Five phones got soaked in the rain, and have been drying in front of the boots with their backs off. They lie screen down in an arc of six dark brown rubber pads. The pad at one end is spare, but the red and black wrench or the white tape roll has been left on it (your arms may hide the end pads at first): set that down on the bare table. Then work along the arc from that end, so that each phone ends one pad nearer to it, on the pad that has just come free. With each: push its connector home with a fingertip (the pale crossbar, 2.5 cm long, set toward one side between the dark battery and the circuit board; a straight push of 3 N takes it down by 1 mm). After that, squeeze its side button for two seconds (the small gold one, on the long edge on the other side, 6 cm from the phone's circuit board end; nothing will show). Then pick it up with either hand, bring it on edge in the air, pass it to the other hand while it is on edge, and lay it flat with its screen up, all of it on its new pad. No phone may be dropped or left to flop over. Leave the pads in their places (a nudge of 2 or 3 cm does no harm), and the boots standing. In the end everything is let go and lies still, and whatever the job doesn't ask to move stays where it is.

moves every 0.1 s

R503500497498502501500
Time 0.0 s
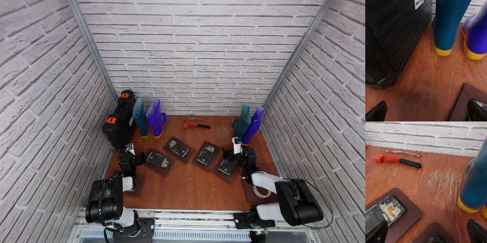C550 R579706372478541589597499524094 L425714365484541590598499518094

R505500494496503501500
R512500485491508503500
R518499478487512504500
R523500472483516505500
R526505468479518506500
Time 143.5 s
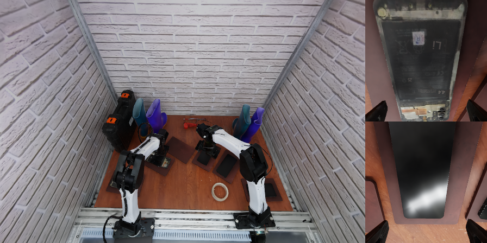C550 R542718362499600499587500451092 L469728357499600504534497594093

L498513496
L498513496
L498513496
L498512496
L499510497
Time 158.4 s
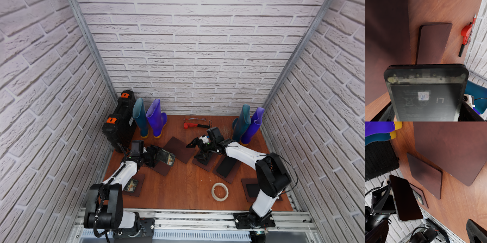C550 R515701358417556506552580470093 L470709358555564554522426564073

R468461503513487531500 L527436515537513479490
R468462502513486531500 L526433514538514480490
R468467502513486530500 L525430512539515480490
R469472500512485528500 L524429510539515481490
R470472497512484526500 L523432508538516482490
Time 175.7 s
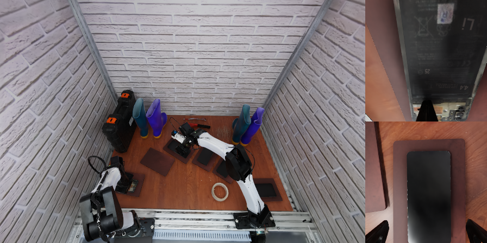C550 R502718377466591523554500584092 L424730314500600500524500597007

L497477502500500502540
L495480505501500504540
L494483506501500505540
L495486506501500505540
L494488507502500505528
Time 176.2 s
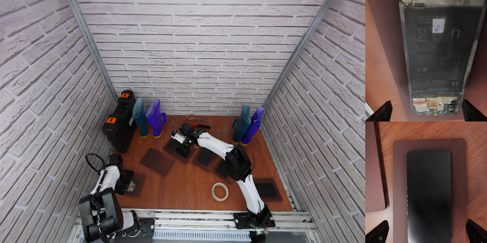C550 R502719377466591522554500584092 L423726315497600501523500597085

L494490508502500506512
L494490510502501506505
L494493511503501506500
L494496512503501505500
L495497511503501504500
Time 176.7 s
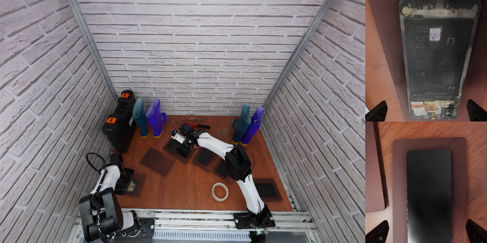C550 R502719377466591522554500584092 L421726316493600501522500597093

L497497508502501503500
L498495506501501503500
L499495505501502503500
L499495504
L499495504
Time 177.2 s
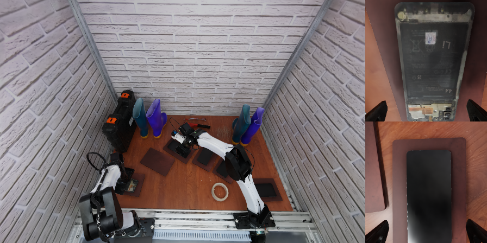C550 R502719377466591522554500584092 L421727317491600502523500597093

L499495504
L499495504
L499496503
L500497501
hold
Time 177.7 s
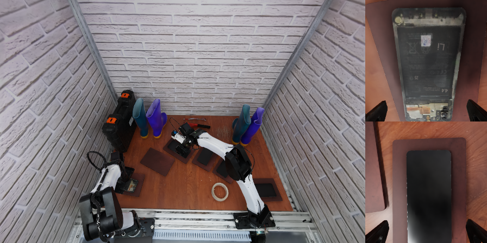C550 R502719377466591522554500584092 L420726318489599503524500597093

hold
hold
hold
hold
hold
L500502501
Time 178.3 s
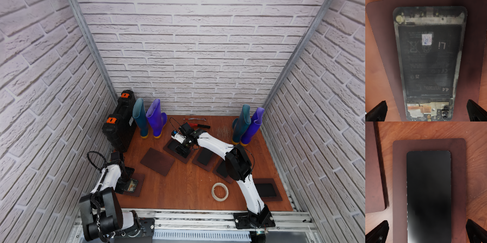C550 R502719377466591522554500584092 L421726318489599503524500597093

L501505501
L501509501
L501512501
L501514500
L501517497
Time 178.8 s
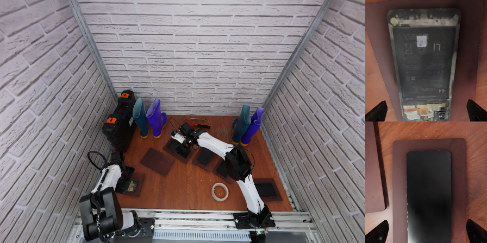C550 R502719377466591522554500584092 L421726319489599505525498597093

L501519496
L502518496
L501515496
L501512496
L501510496
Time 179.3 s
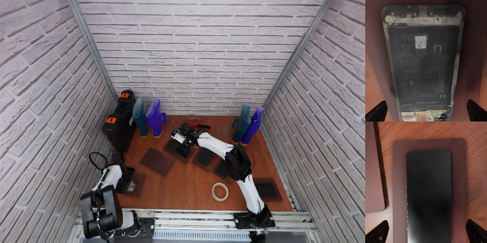C550 R502719377466591522554500584092 L421728319489599505525498597093

L502510495
L502510494
L502509495
L501505497
L500502499
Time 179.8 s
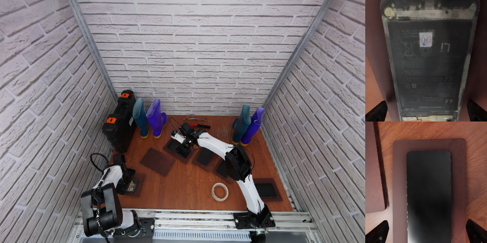C550 R502719377466591522554500584092 L421731318490599503524500597093

hold
hold
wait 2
L500494499
L500487500
L500486500500500499500
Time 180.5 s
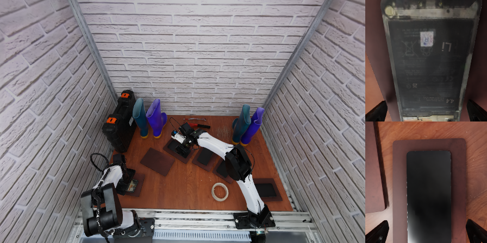C550 R502719377466591522554500584092 L421731317490599502524501597093

L499485502
L499490503
L499495504
L499497504
L499500504
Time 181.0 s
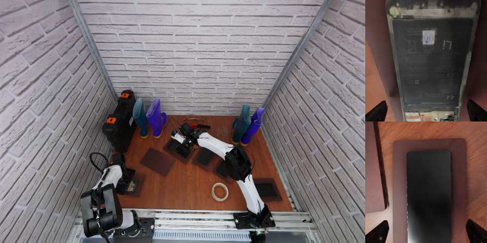C550 R502719377466591522554500584092 L421730317490599501524501597093

L500503504
L500505503
L500504502
L500502502
L500501502
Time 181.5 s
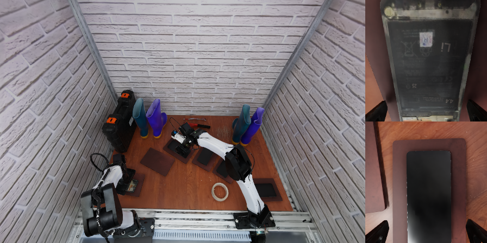C550 R502719377466591522554500584092 L421731318490599503524500597093

hold
hold
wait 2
L501494501
L501489501
L500488501
